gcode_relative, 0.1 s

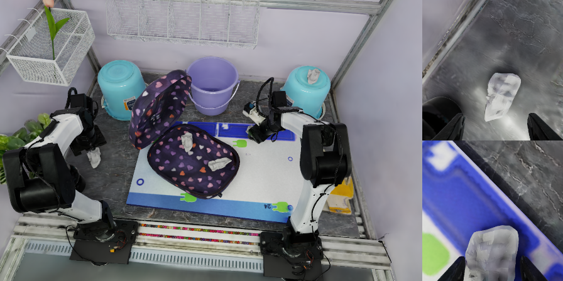R 415 -189 39, 30 34 -89, 74 -67 -1, 56. L 266 427 87, 13 34 -93, 67 -73 -18, 63. Camera -154 -32 865, 53 2 -85, 7 -100 2

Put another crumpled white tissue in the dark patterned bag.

T1 G91 G1 X0.0 Y0.1 Z-0.4 A0.0 B0.0 C0.0 S48.1
T2 G91 G1 X0.0 Y0.0 Z0.0 A0.0 B0.0 C0.0 S64.3
